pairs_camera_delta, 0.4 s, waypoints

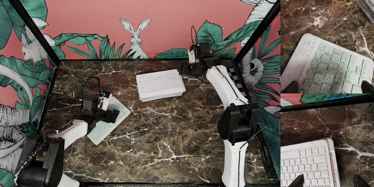R 237 -122 900, -21 -4 98, 97 10 21, 67. L -157 88 894, 36 -13 92, 91 26 -32, 88. Camera 865, -2 -48 -88

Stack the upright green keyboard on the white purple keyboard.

R: position x=-53 y=+13 z=-20 rotation rx=+0.7 ry=-2.7 rz=-4.6 grip=-1 | L: position x=-17 y=+9 z=-15 rotation rx=-1.5 ry=-3.9 rz=-10.3 grip=-22
